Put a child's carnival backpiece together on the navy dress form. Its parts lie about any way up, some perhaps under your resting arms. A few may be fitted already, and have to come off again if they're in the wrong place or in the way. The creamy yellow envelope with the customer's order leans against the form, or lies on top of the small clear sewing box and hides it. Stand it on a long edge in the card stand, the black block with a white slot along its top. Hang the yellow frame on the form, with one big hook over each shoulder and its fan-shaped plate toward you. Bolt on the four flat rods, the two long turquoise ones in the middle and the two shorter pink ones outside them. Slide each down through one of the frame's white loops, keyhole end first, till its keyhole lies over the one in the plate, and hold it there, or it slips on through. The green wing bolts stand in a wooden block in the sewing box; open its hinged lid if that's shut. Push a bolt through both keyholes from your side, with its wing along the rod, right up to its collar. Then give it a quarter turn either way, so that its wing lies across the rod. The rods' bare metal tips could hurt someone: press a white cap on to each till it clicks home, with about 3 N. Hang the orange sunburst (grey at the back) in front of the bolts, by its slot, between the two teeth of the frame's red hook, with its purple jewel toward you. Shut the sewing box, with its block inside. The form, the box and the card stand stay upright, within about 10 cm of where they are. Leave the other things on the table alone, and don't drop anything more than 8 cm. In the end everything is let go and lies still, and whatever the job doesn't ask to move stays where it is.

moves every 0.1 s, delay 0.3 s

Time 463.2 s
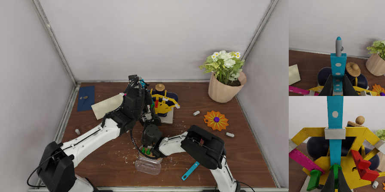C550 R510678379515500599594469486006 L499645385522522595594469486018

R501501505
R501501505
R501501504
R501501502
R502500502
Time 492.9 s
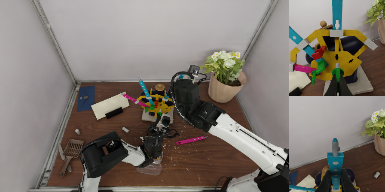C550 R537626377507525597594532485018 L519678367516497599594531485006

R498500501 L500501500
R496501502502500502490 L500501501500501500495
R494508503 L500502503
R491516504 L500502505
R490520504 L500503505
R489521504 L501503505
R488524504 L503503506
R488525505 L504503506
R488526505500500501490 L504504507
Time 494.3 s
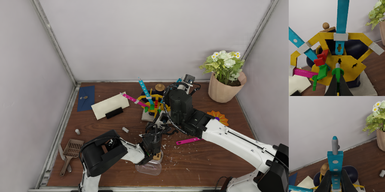C550 R535636378509521597592536484018 L517676370516496599594530486006

R494510500497497497490 L504511502
R494509500497497497490 L504511502
R494510500497497497490 L504511502
R494510500497497497490 L504511502
R494509500497497498490 L503509501
R495509500497498498490 L502506501
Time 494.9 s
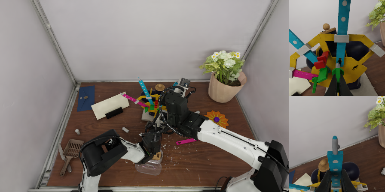C550 R532643379508523597593534484018 L518676371516495599594530486006

R497508499497499498490 L501502500
R497506499498499498490
R498504499
R499503499
R499503498
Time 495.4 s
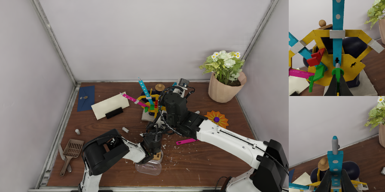C550 R532644379508524597593533484018 L518678371517497598594531485006

R499503499
R499503499
R499503499
R499503499
R499503499
R499502499
R499503499 L500500501
R499502499
R498503499 L500501502
R498504499 L499501503
R499504499 L500501504
R499504499 L500500505
R499504499 L502500507
R499504499 L502500508
R499504499 L502501507
R500503499 L502502507
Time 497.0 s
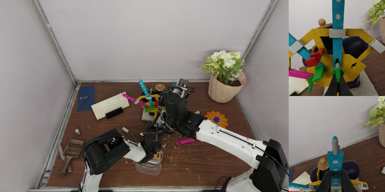C550 R531645379508524597593533485018 L519679373517497599594531485006

R500503499 L502502507
R500503499 L502502507
R500503499 L502502508
R500503499 L502502508
R500503499 L502501508
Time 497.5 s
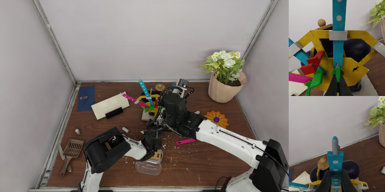C550 R531645379508525597593532485018 L519678375516497599594531486006

R500503499 L501501507
R500502499 L501500506
R500502500 L500500505
R500502500 L500500504
R500502500 L500500503
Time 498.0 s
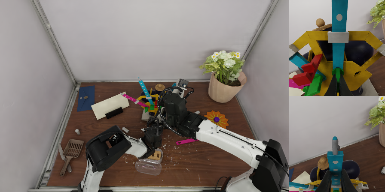C550 R531645379507525597593532485018 L519678378516497599594531485006

L500500503
L501500503
L501500503
L501500503
L501500502
L501500502
L501499502499500493495
L501499502498500486495
L500499502496501471495
L500499502494501458495
L500499502492501445495
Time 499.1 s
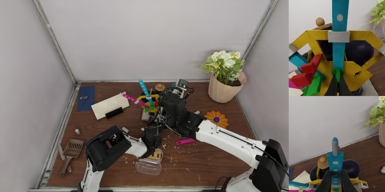C550 R531645379508525597593532485018 L519678379517497599595528485006

L500500502490501436495
L499500503490501431495
L499500503489501428495
L499501503490501430495
L499501502490501433495
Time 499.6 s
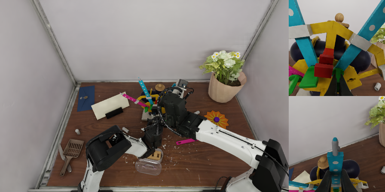C550 R531646379507525597593532485018 L519678379516497599595474484006

L499501503492500446495
L499500502493500458495
L500500502495500473495
L500500502497499484495
L500500502498499492495
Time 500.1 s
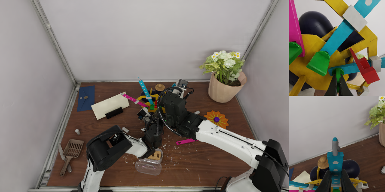C550 R531646379508525597593532485018 L519679379515496599549413489006

L500500502499499496495
L500500502
L499500502
L500500502
L500500502
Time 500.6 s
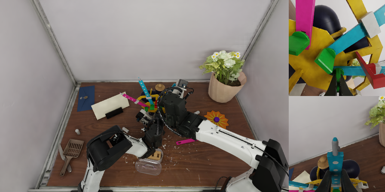C550 R531646379508525597593532485018 L519679379515497599531405492006

L500500502
L500500502
R500501500500500500516 L500500502500499501514
R500501500500500500516 L500500502500499501514
R500500500500500500514 L499500502500499501511
R503487503503502503500 L499502499
R505480503505503505500 L500504497
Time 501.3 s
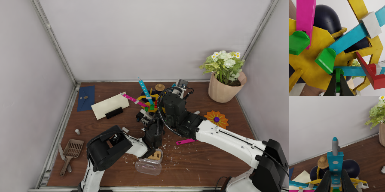C550 R531646379507525597593532485019 L519679379515497599531405492008

R505479503505503505500 L500503497
R505480503505503505500 L499503498
R504481503505503505500 L499503498
R506487497504504503500 L496502495500498501500
R509492492502505501500 L494500492500497500500
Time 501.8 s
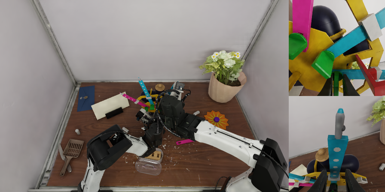C550 R529650378505529596595527487032 L519678380514496599530405492019

R507494479500504501500 L492501482500497500500
R505496468498502501500 L492499472
R501513464490497508508 L497507463496503508500
R501531466481494514508 L501515461492507517500
R520556485470498518500 L503517469487512525500
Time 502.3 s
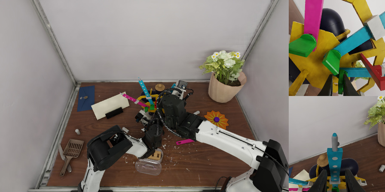C550 R531645376508525596594532484032 L518681378513498599533406494019

R534573499461501520500 L504516478484515530500
R551581505454507521500 L503517484481518532500
R554579499452510522500 L502523483478521534500
R548575486451510523500 L499528481475522536500
R545575477450511522500 L496528479473522535500
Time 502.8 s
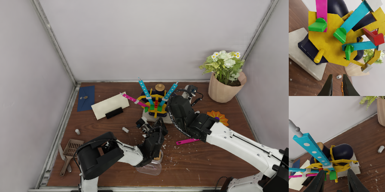C550 R535651370501542591587545478040 L519686366521512597551414500019

R543572467449512522500 L491525473471522534500
R541565461450513523500 L486524466470523533500
R538557456451515524500 L479519459468523533500
R536551453453516525500 L473515454467522532500
R533548456457518526500 L468505449466522530500
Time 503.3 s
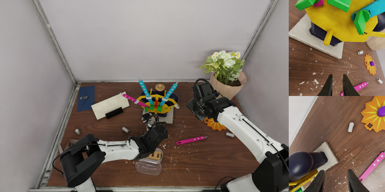C550 R564676373500585553561542433040 L520695359532554578583445503019

R531546459461520526500 L464498446465521529500
R520548465469517521500 L459488442464520528500
R509549470476513516500 L457482440464519527500
R495539472482506511500 L461479447466517524500
R488530473485502508500 L466478454468516522500
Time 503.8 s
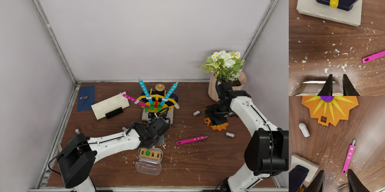C550 R585694365483598512529516406040 L514698345523588542597478493019

R489518479489500506500 L476493470477511516500
R492512481491500505500 L484506482485506510500
R493511482491500504500 L485514486490503508500
R493511481490500504500 L486514490493501507500
R493511481490500504500 L487509492495500505500
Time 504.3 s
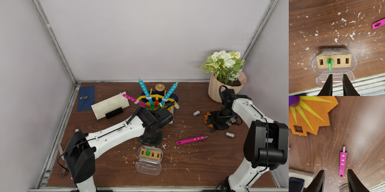C550 R587704361476597502520507402040 L507690332508599509597494478019

R493510481490500504500 L489505494496499504500
R494509482491500503500 L491502496497499503500
R496505486493500502500 L492501496497499503500
R497502491496500501500 L492501496498499503500
R499500495 L492501497498499503500
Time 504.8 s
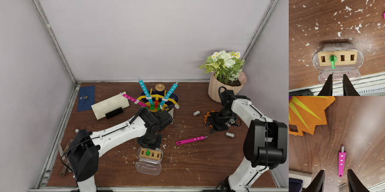C550 R586706359474596499520504402040 L506693330504600503597497476019

R499500498 L493501497498499502500
L494501498
L496501498
hold
hold
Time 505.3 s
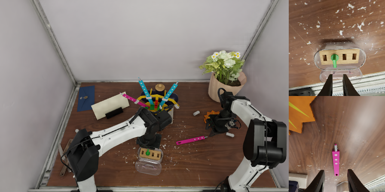C550 R586706356472596494520500402040 L505693330503600502597498476019

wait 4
R500503506503501500500 L503501502502497499500
R500506511505501500500 L505503504503494498500
R497516511505501500500 L505510504503493498500
R495524510505501500500 L505515504503493498500
R492531504502501500500 L505519504503495498500
R491532501501500500500 L506521505504497498500
